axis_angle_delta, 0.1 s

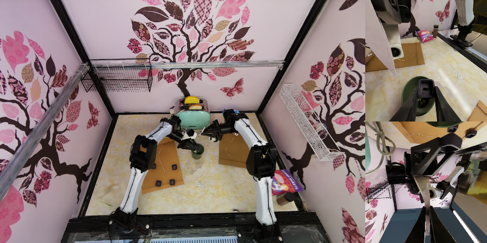R 423 -33 229, -22 97 -11, -97 -23 -8, 9. L 397 9 122, -28 -88 -38, -96 29 2, 30. Camera -85 39 907, 65 5 -76, 8 -100 0

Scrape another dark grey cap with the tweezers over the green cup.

right position: 1.6 -4.1 -1.6; rotation: -0.51 0.60 -0.62 8.5; gripper: 0.0
left position: 0.2 0.1 0.8; rotation: -0.18 0.25 0.95 6.1; gripper: 1.9
